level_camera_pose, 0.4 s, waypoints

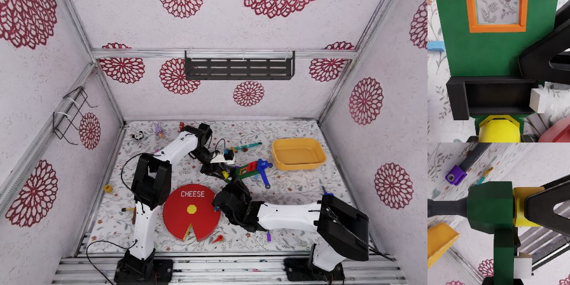R 95 741 424, 8 29 95, -66 -70 27, 12. L 40 767 464, 65 70 -28, -29 -11 -95, 29. Camera 885, 0 77 64, 100 0 0
R524685356508529595434430527012 L510692366565570472471489405029

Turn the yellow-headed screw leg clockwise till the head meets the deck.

R524685356509529595434430527000 L510691366566570472471490405019
